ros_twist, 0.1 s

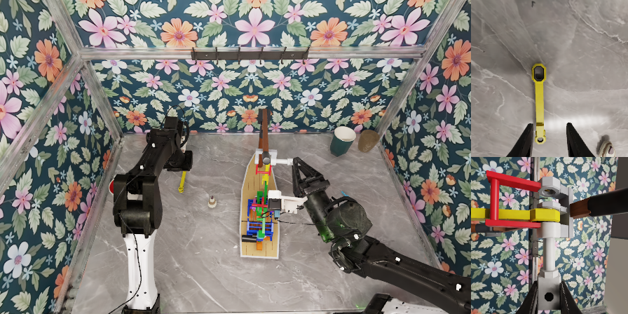R 315 -90 345, 90 36 23, -26 3 96, 21. L 508 259 76, 27 -9 -96, -5 -100 7, 35. Camera -107 72 900, 63 -1 -78, -1 -100 0

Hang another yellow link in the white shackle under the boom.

right_twist: {linear: {x: 0.000, y: 0.000, z: 0.000}, angular: {x: 0.00, y: 0.00, z: 0.00}}
right_gripper: {position: 0.010}
left_twist: {linear: {x: 0.002, y: 0.023, z: -0.018}, angular: {x: 0.15, y: 0.15, z: -0.03}}
left_gripper: {position: 0.037}
